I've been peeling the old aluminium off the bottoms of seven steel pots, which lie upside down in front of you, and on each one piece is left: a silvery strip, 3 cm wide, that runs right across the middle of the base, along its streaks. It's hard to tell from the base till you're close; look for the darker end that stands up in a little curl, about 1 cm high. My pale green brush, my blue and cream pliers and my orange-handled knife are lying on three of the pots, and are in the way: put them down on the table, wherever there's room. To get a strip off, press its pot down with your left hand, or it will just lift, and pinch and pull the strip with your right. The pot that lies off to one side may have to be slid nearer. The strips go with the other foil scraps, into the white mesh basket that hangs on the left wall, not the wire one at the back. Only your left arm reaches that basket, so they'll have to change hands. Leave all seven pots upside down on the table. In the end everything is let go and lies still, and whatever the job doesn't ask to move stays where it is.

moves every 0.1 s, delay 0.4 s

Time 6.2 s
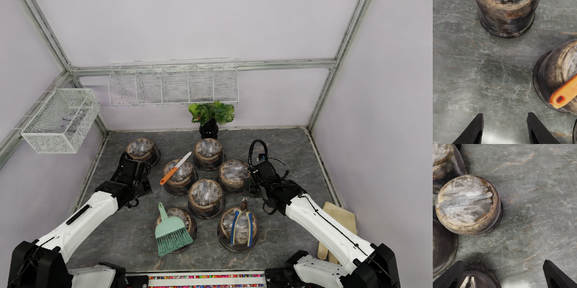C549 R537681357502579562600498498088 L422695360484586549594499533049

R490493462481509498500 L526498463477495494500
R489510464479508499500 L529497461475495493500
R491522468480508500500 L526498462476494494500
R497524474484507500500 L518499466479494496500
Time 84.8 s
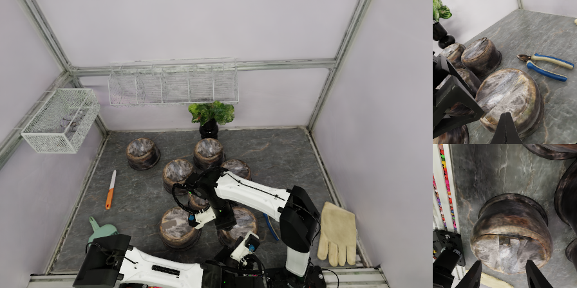C549 R504695327518598493477512597050 L516691311526545585582537456000

L494521511502499506500
L494519509502499506500
L494517507502499506500
L492516506503498506500
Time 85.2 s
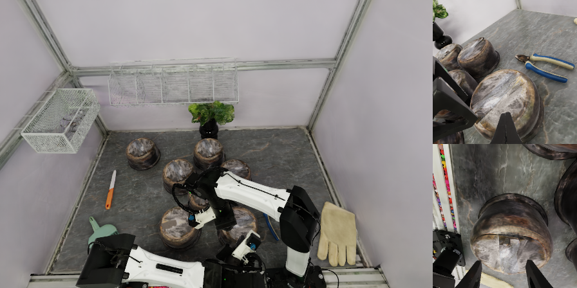C549 R504695327518598493477512597050 L518693312527544585581537455000

L491516505503498507500
L491516506503498507500
L490515506503498507500
L491512505503498506500
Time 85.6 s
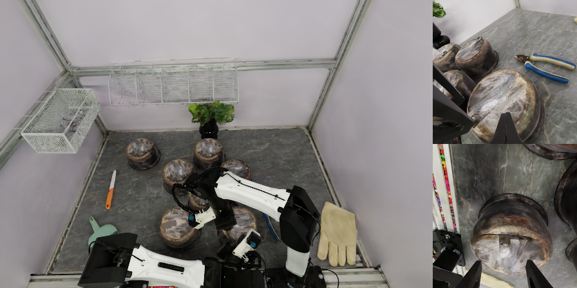C549 R504695327518598493477512597050 L518694313528545585581536454000

L494505504502498503500
L497500503
L498498502
L498498502
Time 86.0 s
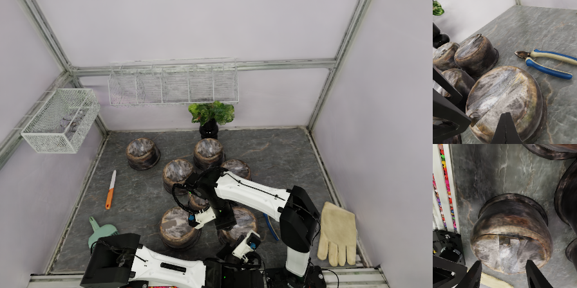C549 R504695327518598493477512597050 L517698314526545585579540455000

hold
hold
hold
hold
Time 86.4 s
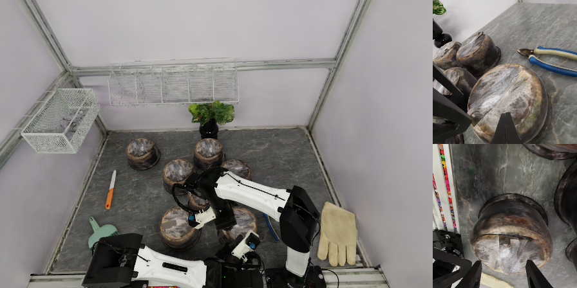C549 R504695327518598493477512597050 L516698314524544586580542456000

R504510502500502500500 L501502503500500501504
R509519504500503500500 L503503507
R509522503 L505504508
R505517502 L507504507
R499510502502501502500 L507506503
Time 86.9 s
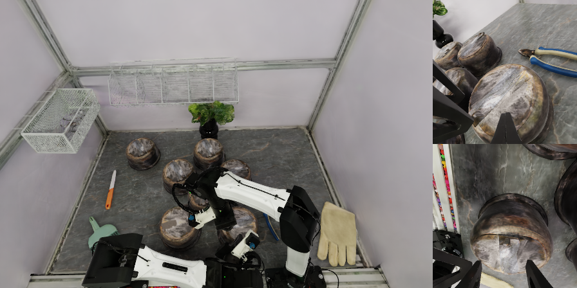C549 R504695327518598493477511597050 L516698315524544587580542457000

R498509502502500502500 L507508500499502498500
R500509500 L507509498499502497500
R500512500 L505512498499502498500
R501514499500500500500 L504516497498503500500
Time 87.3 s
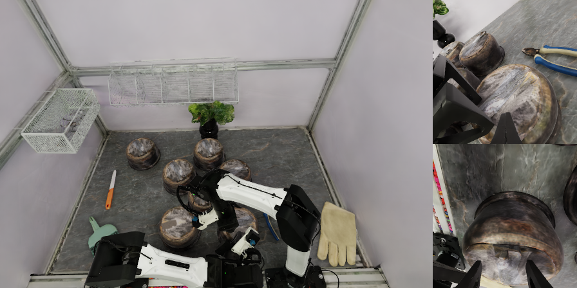C549 R506701328519598491480513597050 L516699318522544587579544458000

R502516499 L503519497496503501500
R502518499499500498500 L501525495494504504500
R503520498498500497500 L498534493492505508500
R503520498498500496500 L495541492490506511500
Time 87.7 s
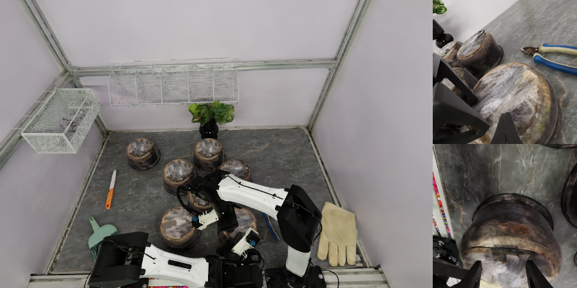C549 R506702328518598492480511597050 L516702318522543587579545458000

R503519498498500496500 L492549490488506514500
R503519498498500496500 L491548490489506514500
R503519498498500496500 L492547491489506514500
R503519498498500496494 L492547491489506513500
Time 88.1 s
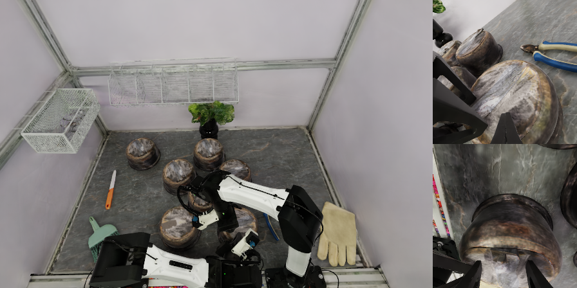C549 R506702328517598492480511597050 L516703318522543587579545458000

R503519498498500497494 L492546491489506513500
R503519498498500496487 L492546491489506513500
R503519497497500497487 L492546491489506513500
R503519495496500497487 L492546491489506513500
R504518492495500497487 L492546491489506513500
R504517492495500496487 L492546491489506513500
R503517494496500496487 L492546491489506513500
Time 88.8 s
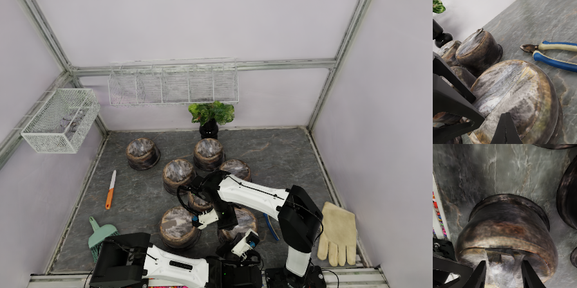C549 R506702330517598496480508598034 L516703318522543587578545458000

R503517496497500496487 L492546491489506513500
R503517496497500496494 L492546491489506513500
R503517496497500496494 L492546491489506513500
R502508497498500498494 L492546491489506513500
